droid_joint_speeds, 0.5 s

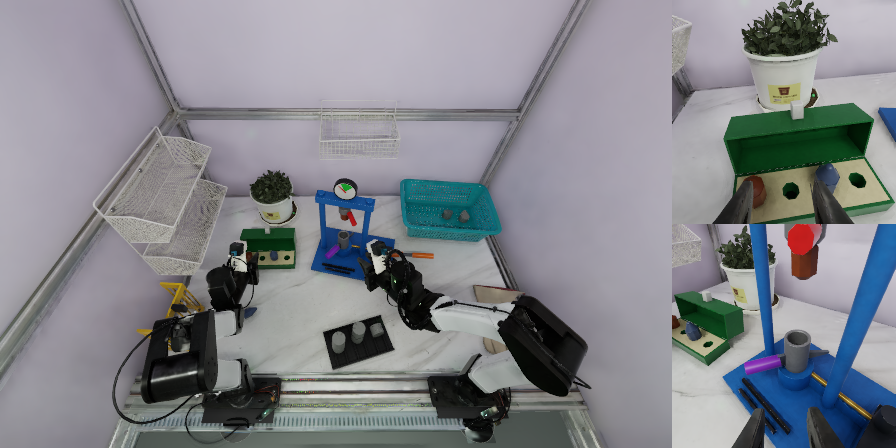R joints 43 84 32 37 10 3, 327 -36 158, 81 52 -26, 54 -84 0, 29. L joints 12 80 14 53 16 7, 362 325 125, 97 -10 -22, -11 -99 -5, 38. Camera -117 57 869, 63 -1 -77, -1 -100 0

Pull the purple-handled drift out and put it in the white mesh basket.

[0.00, 0.00, 0.00, 0.00, 0.00, 0.00, 0.69, -0.45, -0.26, 0.21, -0.70, -0.11, 0.06, 0.60]
